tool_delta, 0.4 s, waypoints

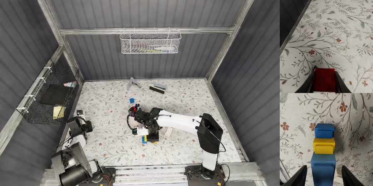R 65 813 319, 3 100 -1, 1 1 100, 60. L -374 832 422, -18 65 74, 97 1 23, 31. Camera 889, -1 77 63, 100 1 0

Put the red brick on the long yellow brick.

R493499457500500509500 L494555471469498524487
